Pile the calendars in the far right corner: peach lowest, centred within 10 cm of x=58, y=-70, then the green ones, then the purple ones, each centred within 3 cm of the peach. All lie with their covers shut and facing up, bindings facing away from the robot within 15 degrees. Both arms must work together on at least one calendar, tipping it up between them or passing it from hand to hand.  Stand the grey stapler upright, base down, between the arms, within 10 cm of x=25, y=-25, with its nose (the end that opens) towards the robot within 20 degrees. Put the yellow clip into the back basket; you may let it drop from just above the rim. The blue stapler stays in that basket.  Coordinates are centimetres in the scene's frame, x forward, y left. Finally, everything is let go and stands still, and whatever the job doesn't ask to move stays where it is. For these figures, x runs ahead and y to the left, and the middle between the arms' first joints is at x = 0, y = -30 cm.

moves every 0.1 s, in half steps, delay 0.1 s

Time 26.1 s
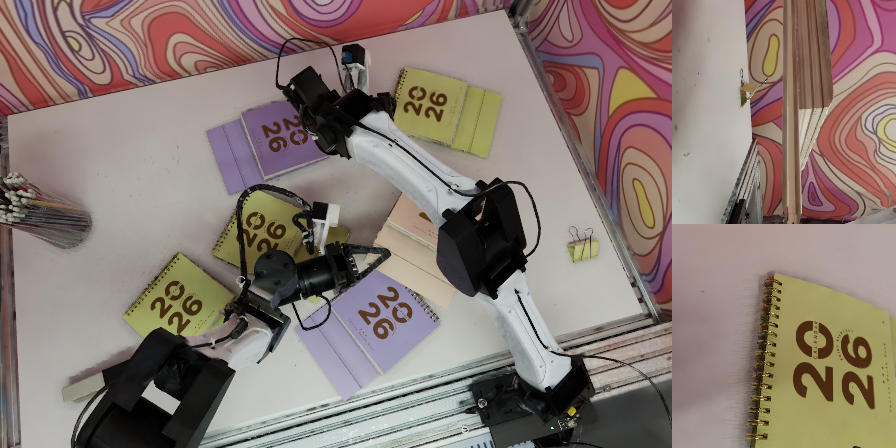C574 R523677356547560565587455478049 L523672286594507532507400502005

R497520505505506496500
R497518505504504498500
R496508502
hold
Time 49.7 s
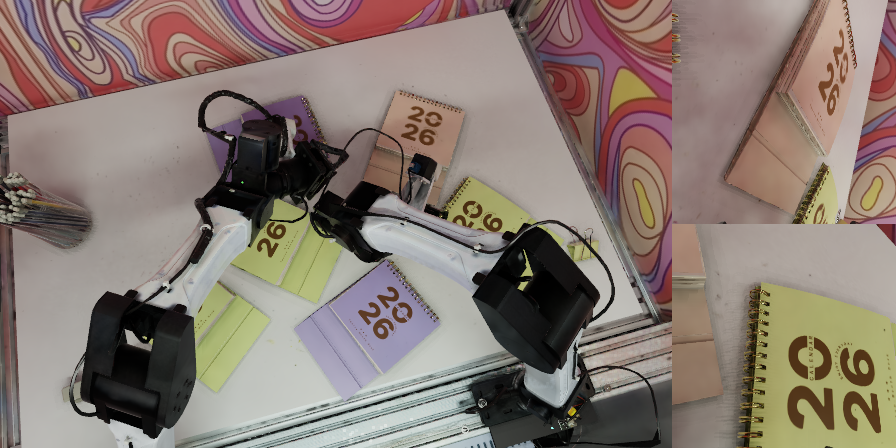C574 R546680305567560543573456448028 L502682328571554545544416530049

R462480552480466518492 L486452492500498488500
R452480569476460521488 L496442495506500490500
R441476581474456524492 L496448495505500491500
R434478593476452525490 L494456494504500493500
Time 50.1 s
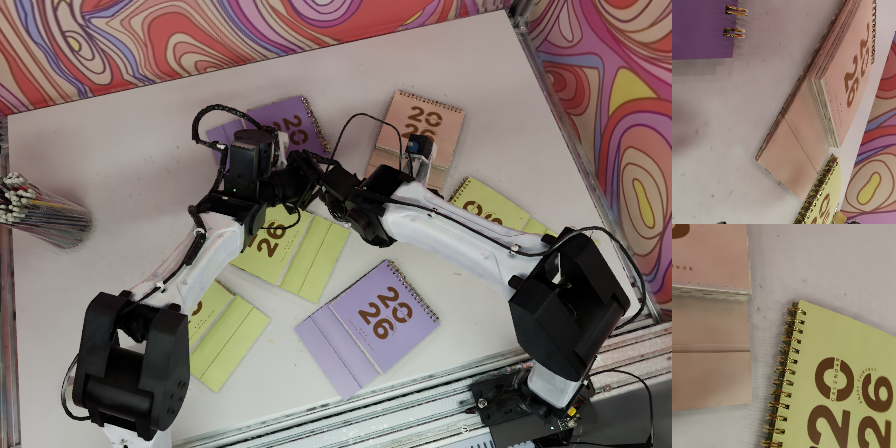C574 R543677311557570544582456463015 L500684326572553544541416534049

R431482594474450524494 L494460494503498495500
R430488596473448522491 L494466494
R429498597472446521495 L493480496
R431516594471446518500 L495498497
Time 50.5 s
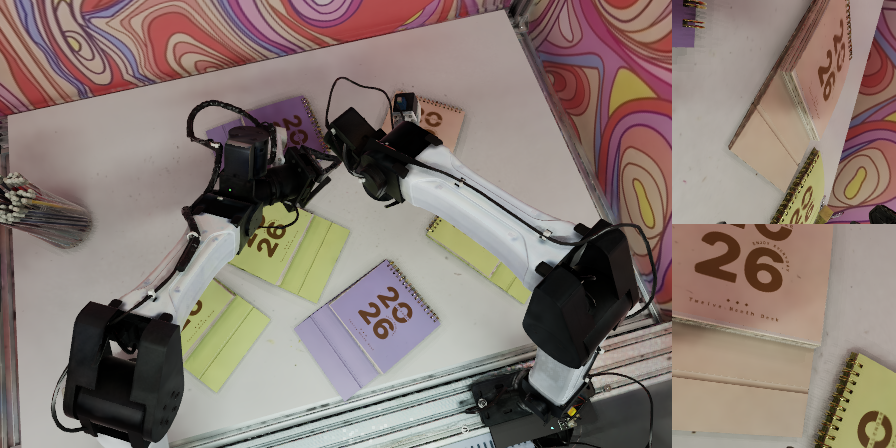C574 R536671324539581544592464485000 L500678325573550546539414532049

R433526591472444516500 L497512498
R432530585475442515500 L499512497
R429532581475442515500 L500510500
R426544575479442513500 L500508500
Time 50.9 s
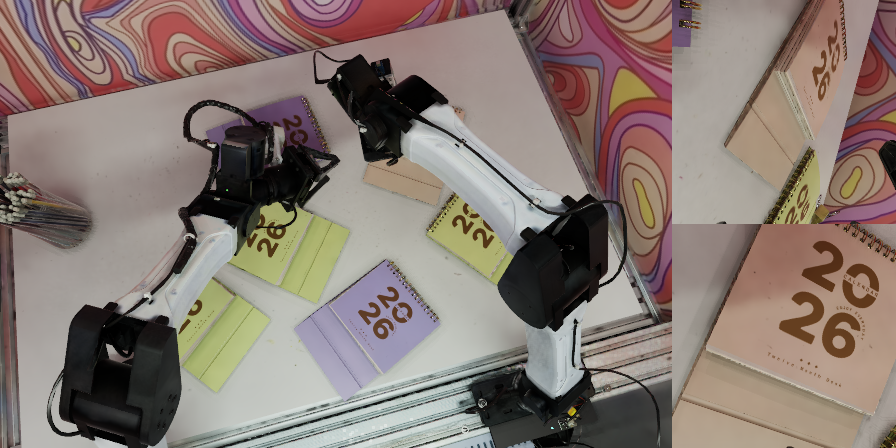C574 R529672337522589539595472511000 L500677325573550546538414533049

R423556568480442511500 L500508500
R442552543484454507500 L500508500
R463564532490468506500 L501508498
R482570522495480504500 L500508500
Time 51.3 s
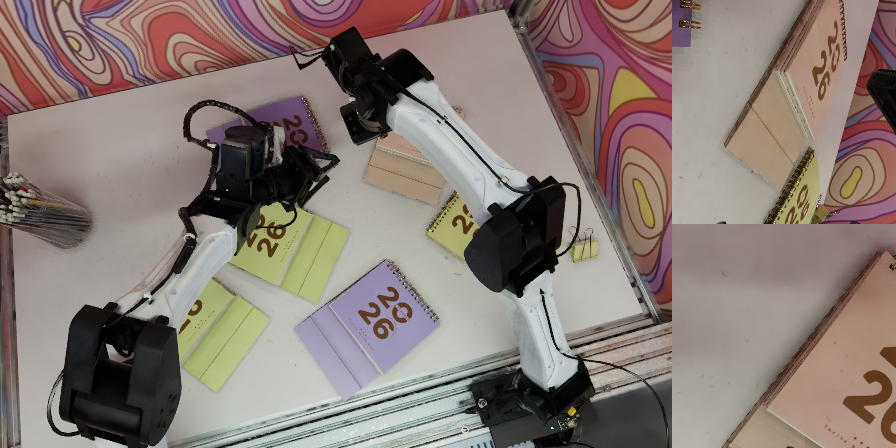C574 R520677346509594534592478534000 L500677325573550546538414533049

R488560525500488504500 L500508500
R488562532501492505500 L500508500
R482556538506494506500 L500508500
R483562537506494506500 L500508500
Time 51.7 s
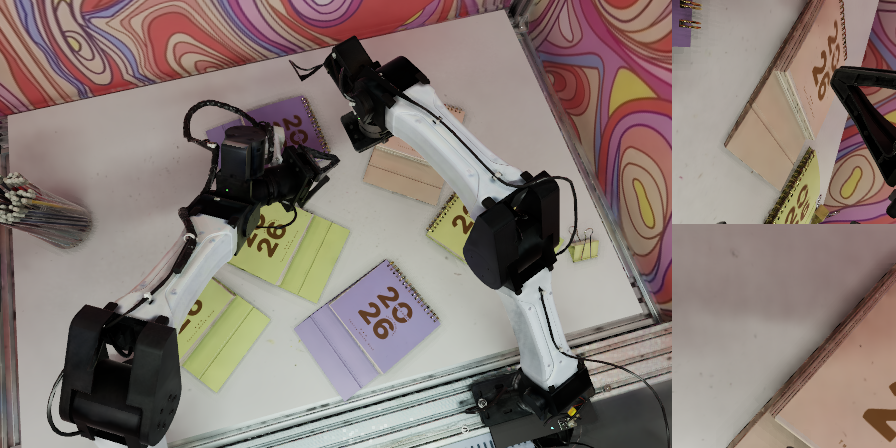C574 R520683346509595531590479539000 L500677325573550546538414533049

R486560531504494505500 L500508500
R486558529504494505500 L500508500
R486550529506496506500 L500508500
R486548529506496506500 L500508500
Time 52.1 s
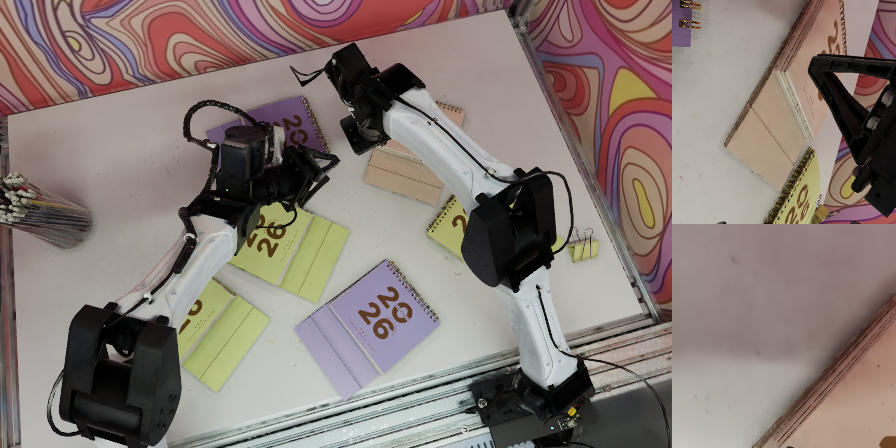C574 R520688347508595531590479539000 L500677325573550546538414533049

R485548526506496506500 L500506500
R485546526506496506500 L500506500
R486548524504496505500
R486542524504496505500
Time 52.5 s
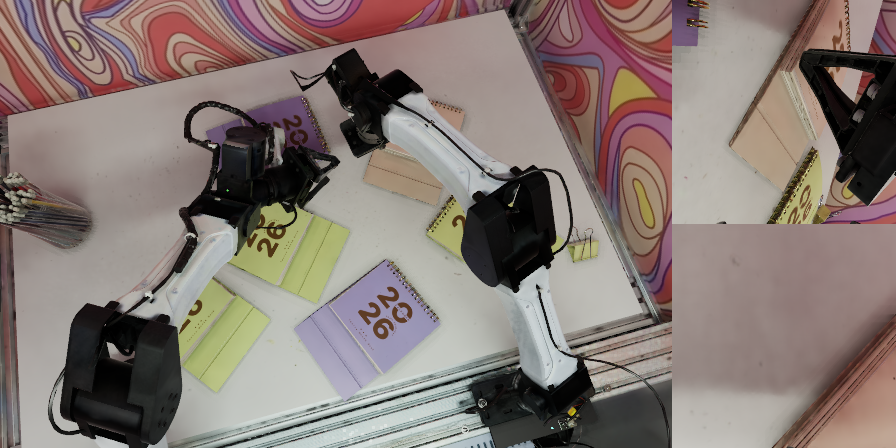C574 R520691347508595531590479539000 L500678325573551545539414533049

R487536522504496505500
R488534521504496505500
R488532521504496505500
R488528521504496505500
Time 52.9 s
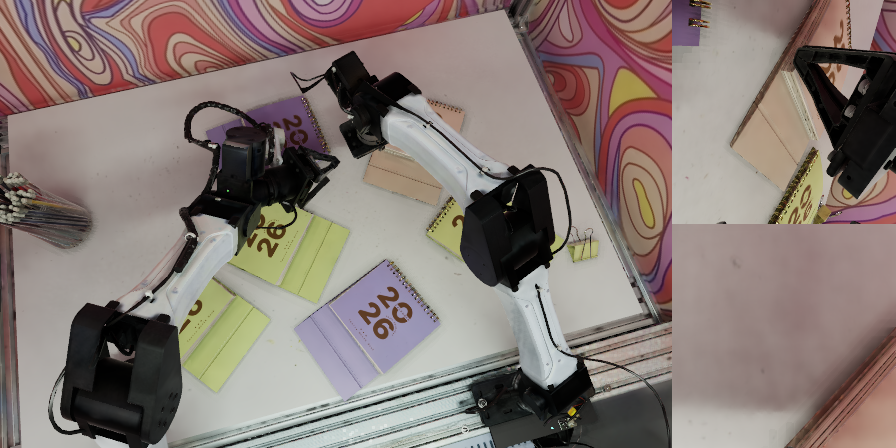C574 R520693347508595531590479539000 L500678325573551545539414533049

R487526522504496505500
R491524520502496504500
R494516515
R496502511
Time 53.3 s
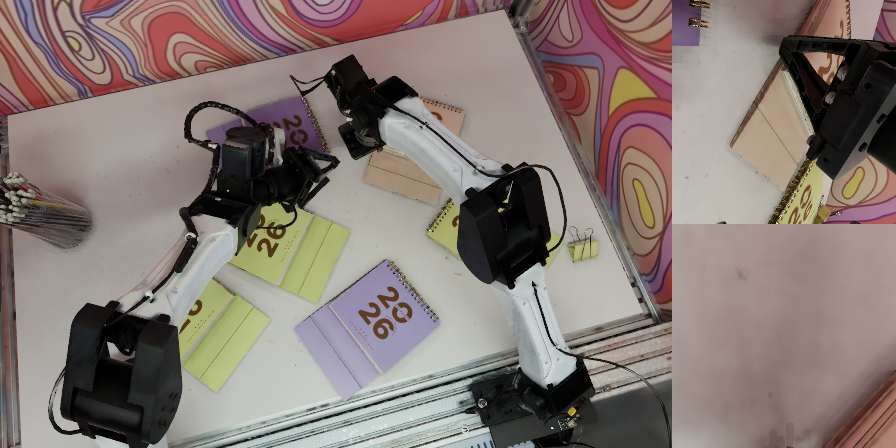C574 R519697348507595531589480541000 L500678325573551545539414533049

R494490510
R496492507
R497492505
R495492504
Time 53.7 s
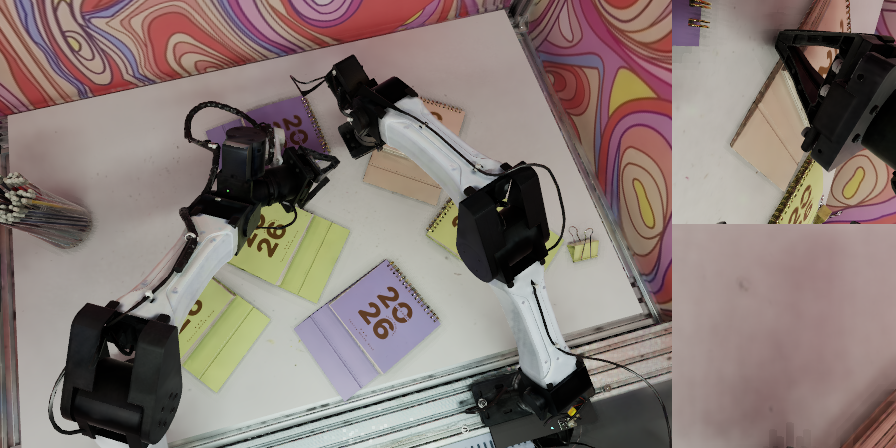C574 R519697349506595532589481541000 L500678325573551545539414533049

R498494503
hold
R502502497
R502502497
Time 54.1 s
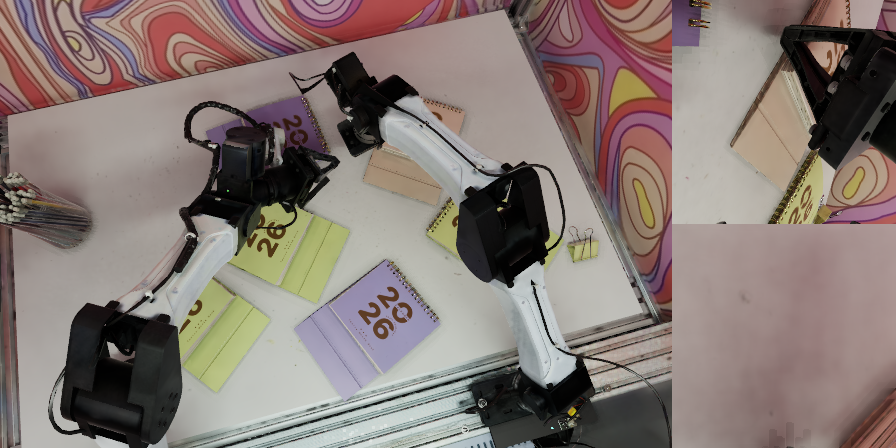C574 R518696350505594533589481541000 L500678325573551545539414533049

R502502497
R502502497
R502502497
R502502497
R502504497
R501502498
R501502498
R510502494
R518504492
R525500489
R528492491
R538492487
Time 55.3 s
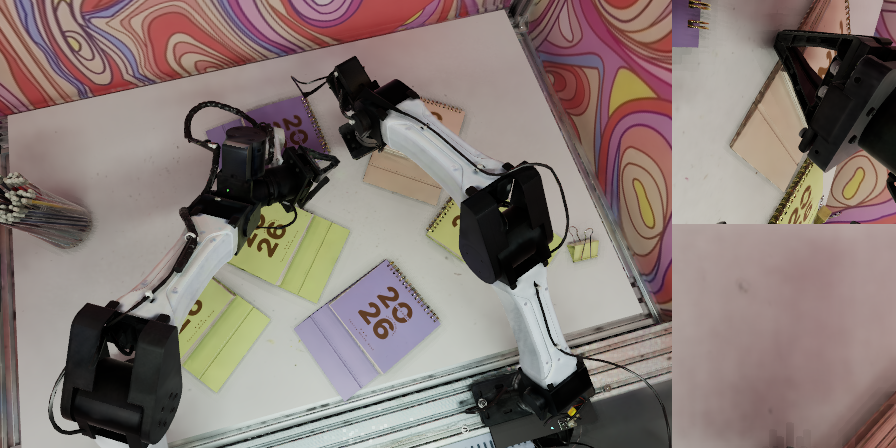C574 R519698349505594534589481541000 L500678325573551545539414533049

R541492485
R544492484
R544492484
R545492482
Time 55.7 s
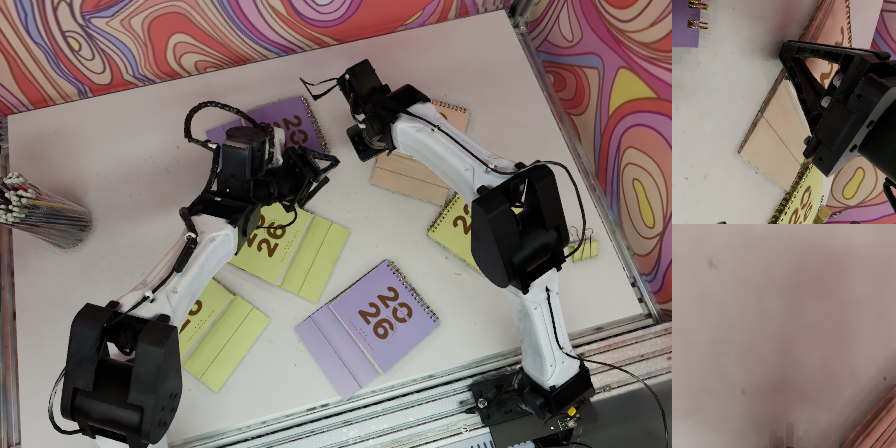C574 R522698348503594535590482541000 L500678325573551545539414533049

R549492480
R552492479496502495500
R552492479496502495500
R550492478496502495500
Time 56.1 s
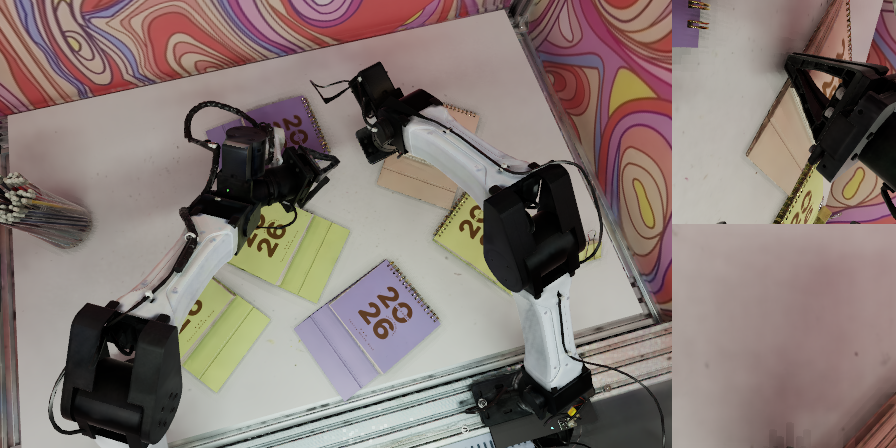C574 R527697347503594535590482541000 L500678325573551545539414533049

R548492477496500495500
R548492477496500495500
R548492477496500495500
R549492480496500495500
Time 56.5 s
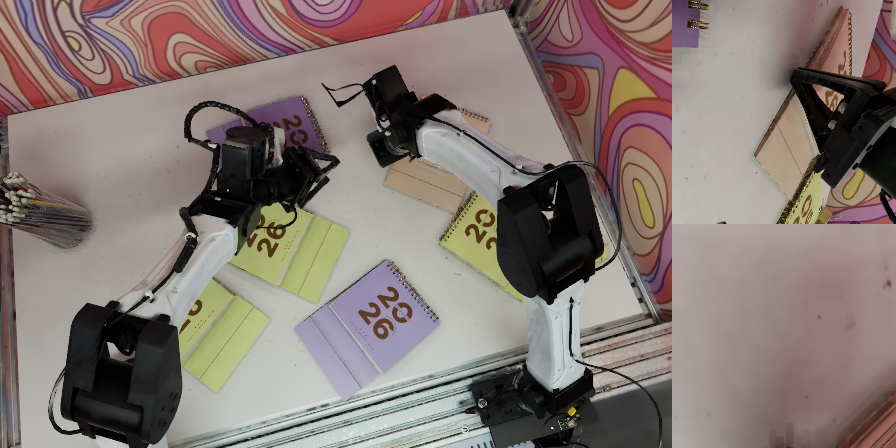C574 R532697345503594535590482540000 L500678325573551545539414533049

R549492480496500495500
R549492480496500495500
R550492478496500495500
R550492478496500495500
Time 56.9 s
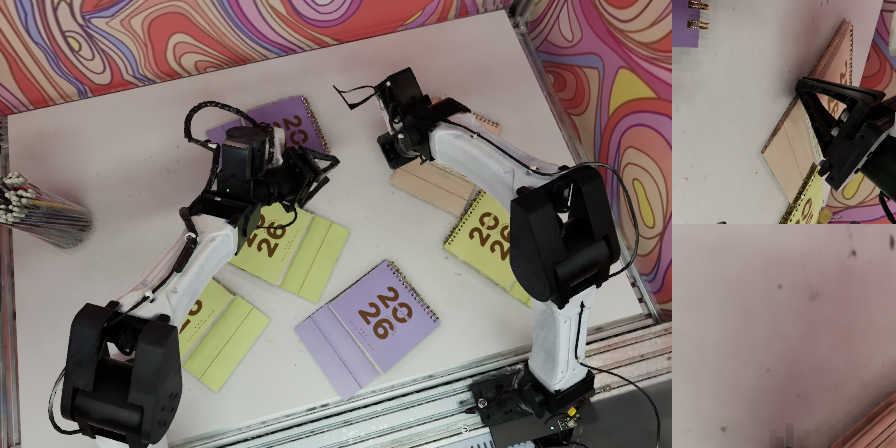C574 R536697345502594535590483540000 L500678325573551545539414533049

R550492478496500495500
R542488480494500494500
R532486482494500494500
R509470484496500495500
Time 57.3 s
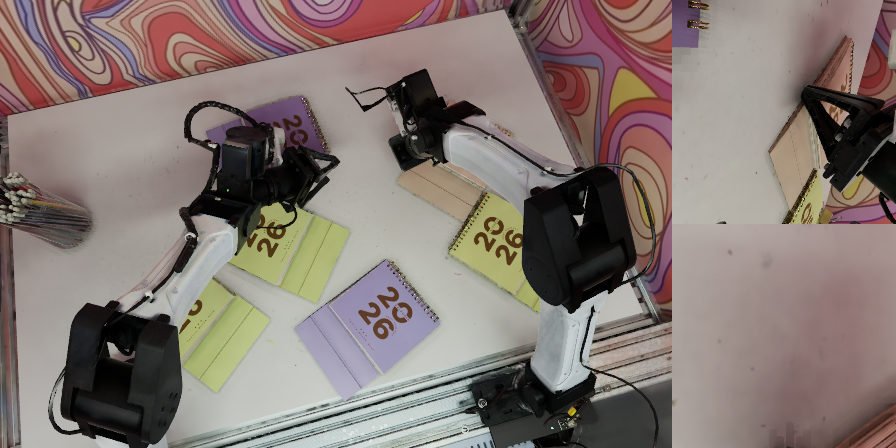C574 R541697344502594535590482540000 L500678325573551545539414533049

R492452486496500495500
R494418487496500495500
R496386491
R482390480509498489500
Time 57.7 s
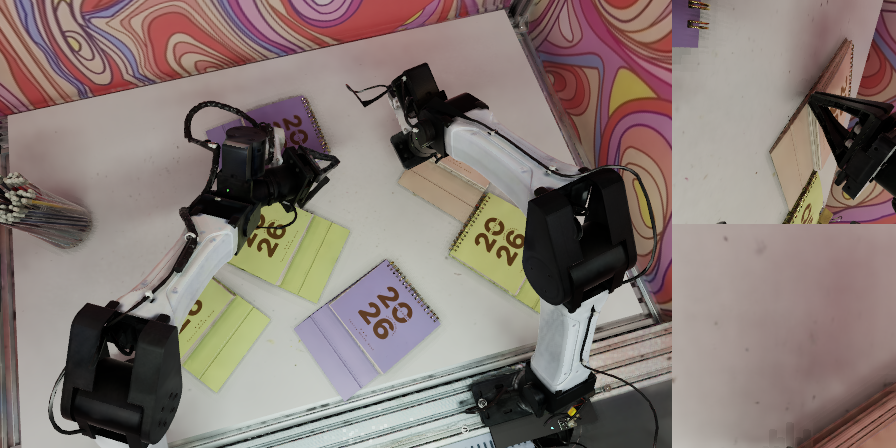C574 R542694343504595531589482541000 L500678325573551545539414533049

R469402466517492480500
R472428465516494481500
R474442469517494480500
R487454474517498480500
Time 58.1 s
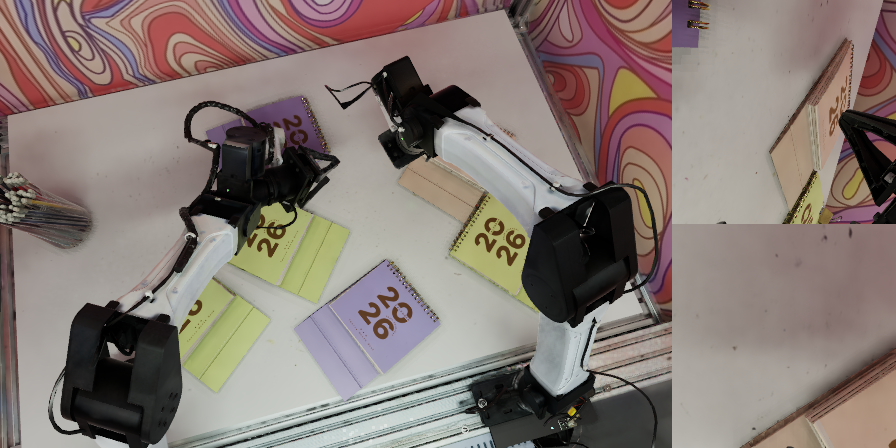C574 R535684339509593536585474546000 L500678325573551545539414533049

R493454477517498480500
R497452485515500486500
R492450486518500490500
R495450488517500491500
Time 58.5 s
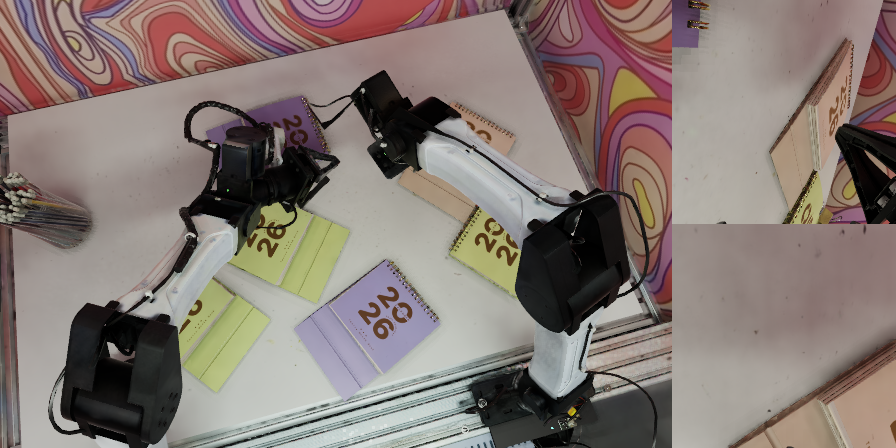C574 R533683336517590539580465548000 L500678325573551545539414533049

R494452487517500491500
R491452488517500491500
R492454486517500491500
R494454487516500493500
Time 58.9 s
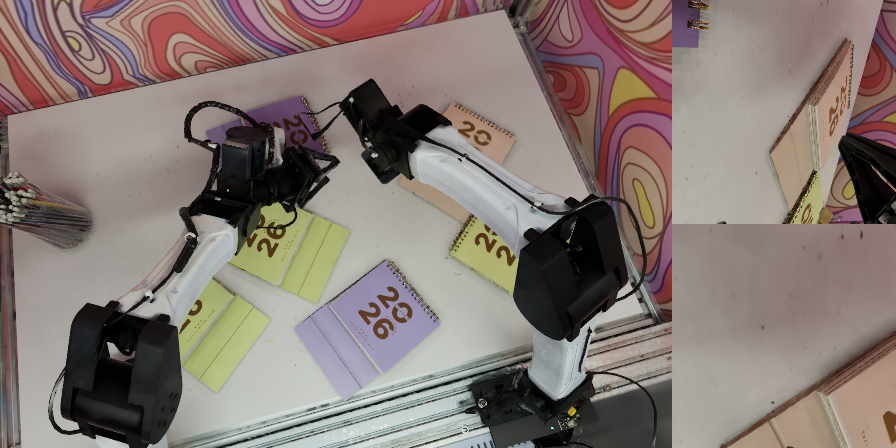C574 R531681334520588543577459548000 L500678325573551545539414533049

R495454488516500493500
R500456493514502496500
R503458495513502498500
R506460497511504502500
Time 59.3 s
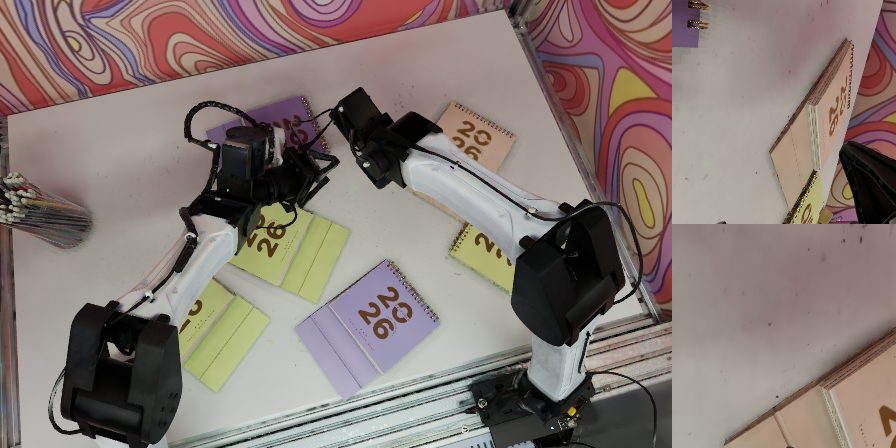C574 R529680333523586546575454549000 L500678325573551545539414533049

R505460499511504502500
R503460499511504502500
R503462499511504502500
R501466498508502502500
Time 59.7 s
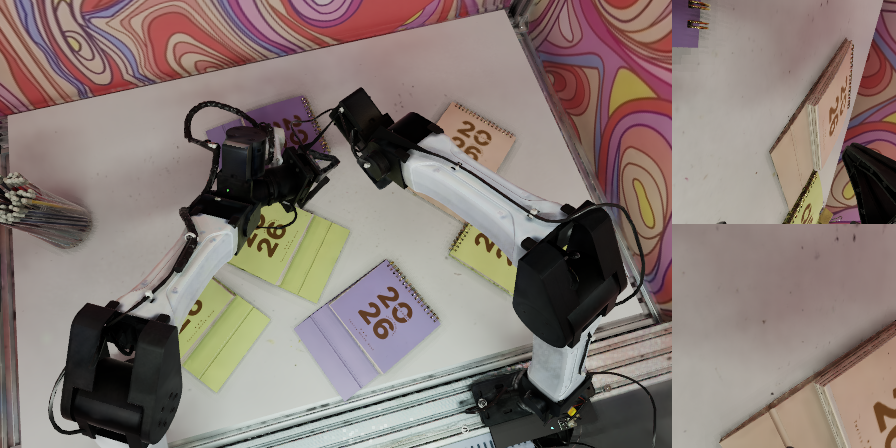C574 R530679333523585547575453547000 L500678325573551545539414533049

R499478497
R501494498
R501506498
R501508498
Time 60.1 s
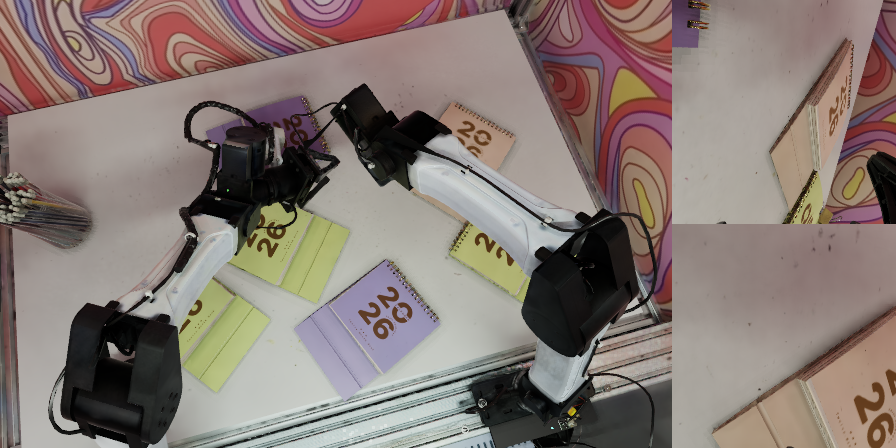C574 R530674333523584550576453545000 L500678325573551545539414533049

R500506500
R500506500
R500506500
R500506500
R500506500
R499506502
R499506502
R528510503493508508500
R557512506486514515500
R566512506484516519500
R576500512488520525500
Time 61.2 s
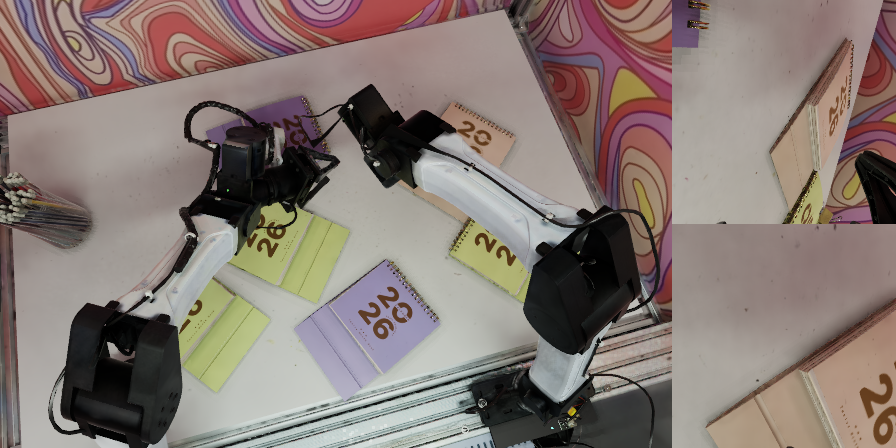C574 R535678332524586545578456545000 L500678325573551545539414533049

R571490509487518530500
R555486505490514529500
R557488506489514531500
R562494501487514530500
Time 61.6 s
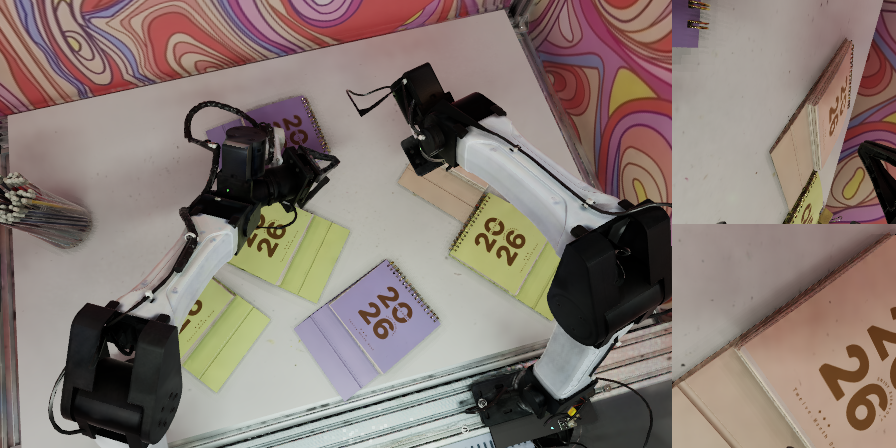C574 R549679335520591536587467537000 L500678325573551545539414533049

R556496500488512528500
R563494500488512528500
R561492499487512530500
R555488497490508529500
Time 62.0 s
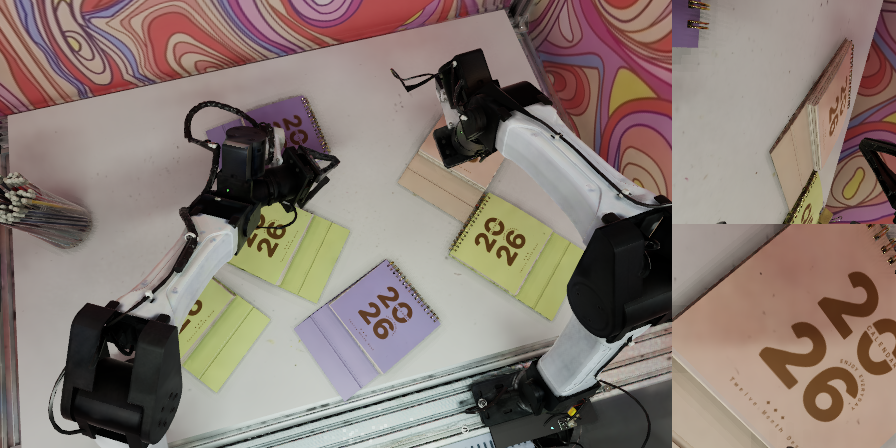C574 R561681336512595528594480528000 L500678325573551545539414533049

R559486498490510529500
R561482499491510532500
R552480498492508530500
R557476501493510531500
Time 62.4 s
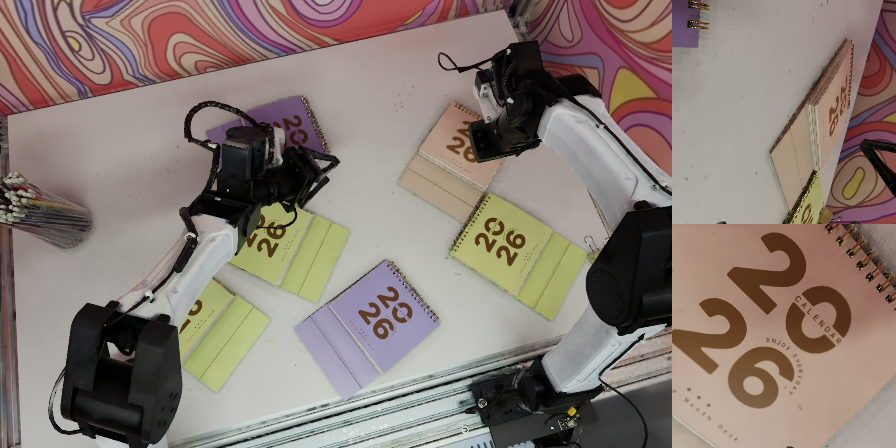C574 R574682335504598520598492518000 L500678325573551545539414533049

R559474507495510532500
R549476508494506529500
R556486507494508529500
R556500503491508532500
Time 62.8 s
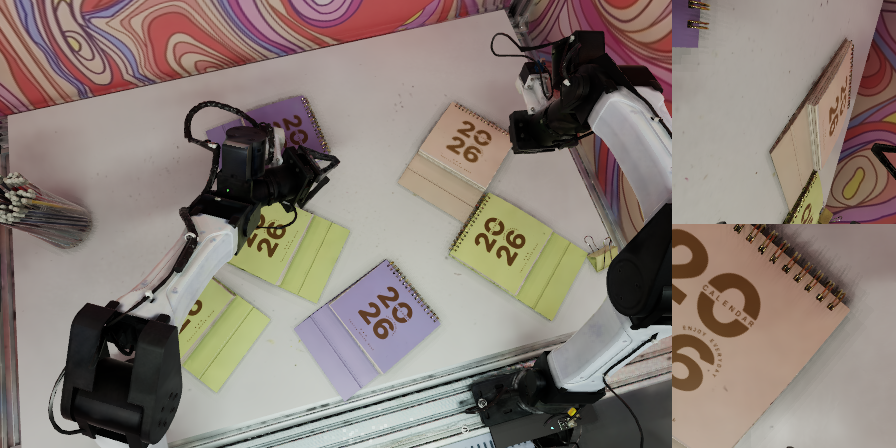C574 R586679336494598518600504508000 L500678325573551545539414533049

R549508499489508531500
R524530503491502523500
R493548505495496516500
R475542506499492513500
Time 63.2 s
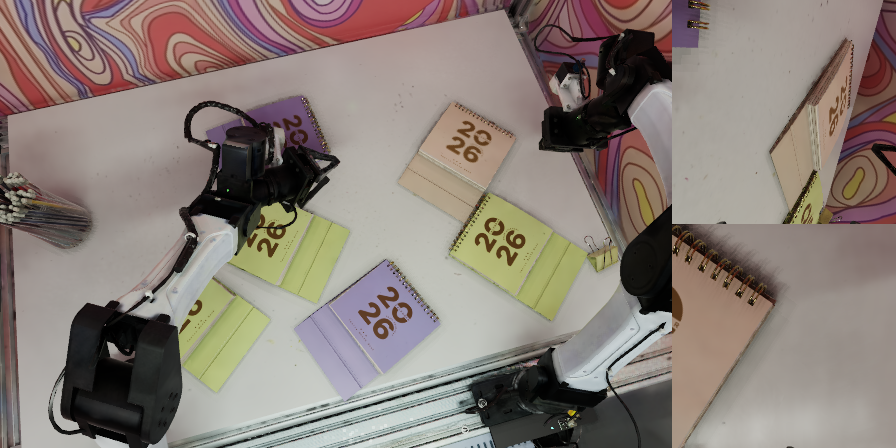C574 R597681336486598515599514499000 L500678325573551545539414533049

R473550510501492510500
R479548513502494508500
R482548515502494508500
R483540513502494508500
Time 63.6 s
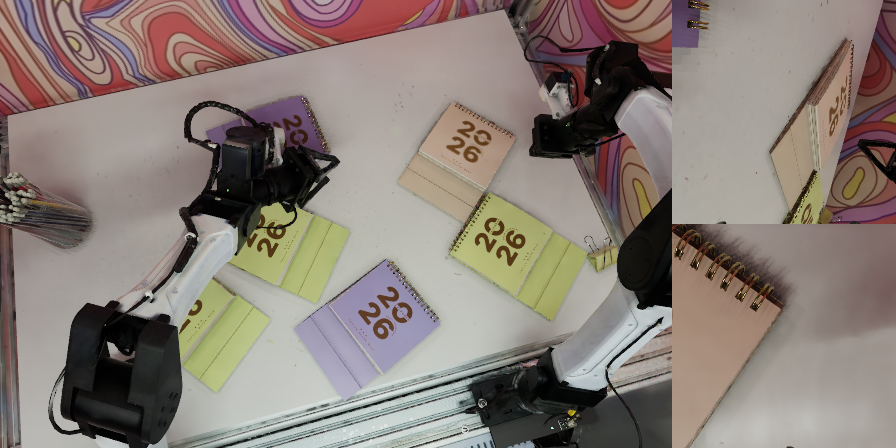C574 R595687336485598513599516500000 L500678325573551545539414533049

R487534511502496508500
R486530508503496506500
R486530508503496506500
R487530506502496508500
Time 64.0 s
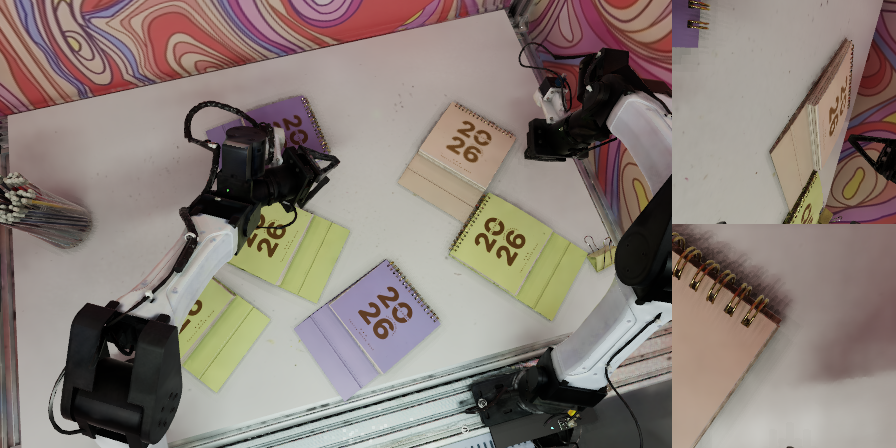C574 R595691336484598514599516500000 L500678325573551545539414533049

R486530508500496507500
R487530506500496507500
R485526505500496507500
R486520504500496507500
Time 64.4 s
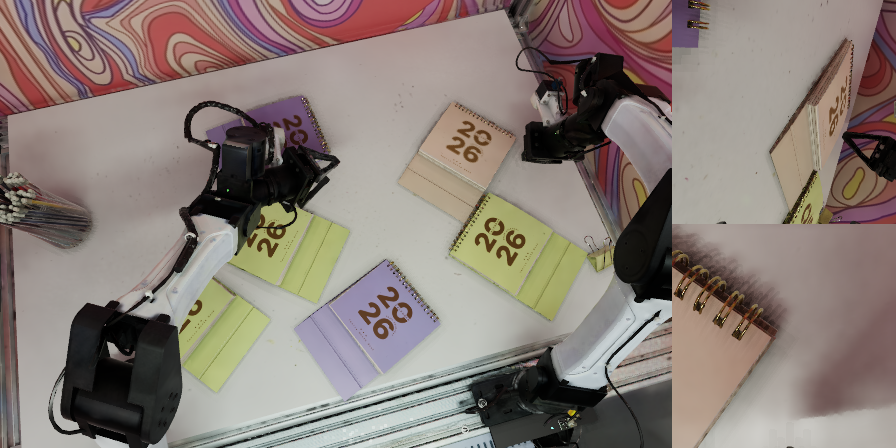C574 R594694337484598514599516500000 L500678325573551545539414533049

R486516504500496507500
R486514504500496507500
R487514502500496507500
R487512502499496509500
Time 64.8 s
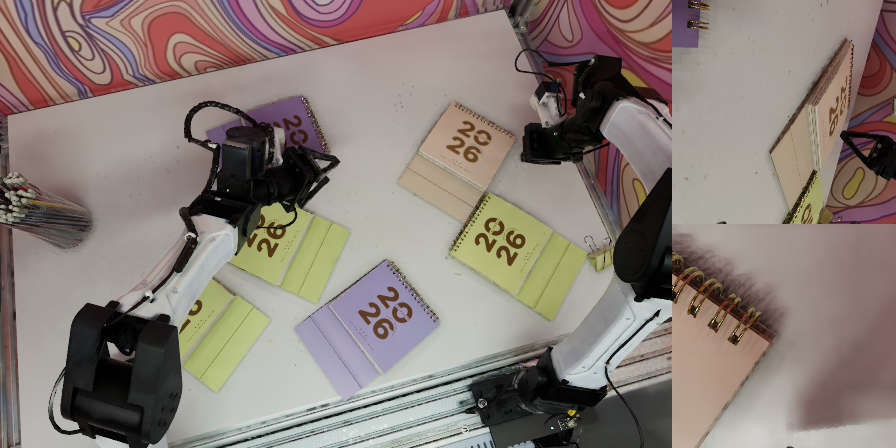C574 R594695337484598515599516501000 L500678325573551545539414533049

R487510502499496506500
R492506502
R495500501
R498496503
